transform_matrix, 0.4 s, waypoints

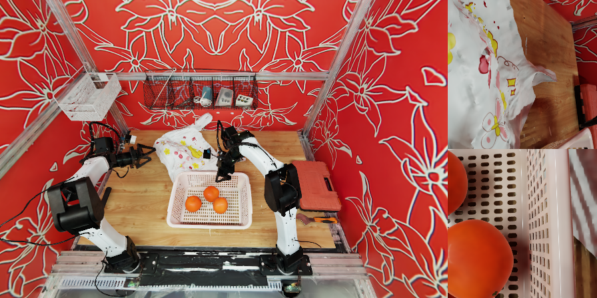R 344 -33 141, -9 51 -85, 99 -3 -13, 91. L 409 285 188, 53 -76 -37, -12 -50 86, 92. Camera -139 -67 871, 65 1 -76, 1 -100 0
right matrix: 0.096 0.991 -0.093 0.344 0.857 -0.035 0.514 -0.033 0.506 -0.130 -0.853 0.141; gripper: 0.091
left matrix: 0.839 -0.122 0.531 0.409 0.412 -0.497 -0.764 0.285 0.357 0.859 -0.367 0.188; gripper: 0.092

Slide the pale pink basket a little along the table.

right matrix: 0.110 0.988 -0.112 0.349 0.840 -0.031 0.542 -0.037 0.532 -0.154 -0.833 0.146; gripper: 0.092
